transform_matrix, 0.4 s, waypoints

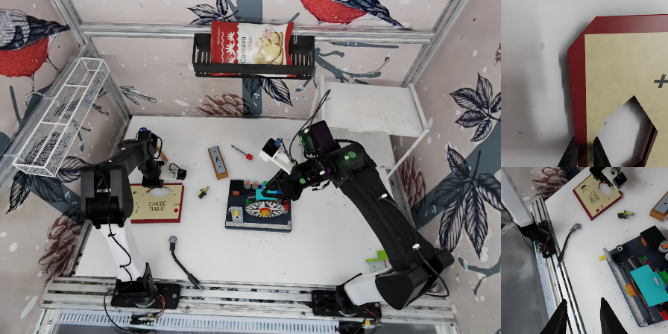R 228 -53 301, -3 74 -67, 83 -36 -43, 29. L 387 348 17, 4 1 -100, -100 -6 -4, 14. Camera -108 -19 932, 54 2 -84, 4 -100 0
right matrix: 0.558 0.830 -0.028 0.228 0.567 -0.356 0.743 -0.053 0.606 -0.430 -0.669 0.301; gripper: 0.029
left matrix: 0.058 -0.998 0.039 0.387 -0.998 -0.058 0.010 0.348 -0.007 -0.040 -0.999 0.017; gripper: 0.014

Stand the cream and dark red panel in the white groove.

right matrix: 0.559 0.829 -0.019 0.228 0.567 -0.365 0.739 -0.053 0.605 -0.424 -0.674 0.301; gripper: 0.030
left matrix: 0.056 -0.921 0.385 0.380 -0.998 -0.048 0.029 0.348 -0.008 -0.386 -0.923 0.077; gripper: 0.000
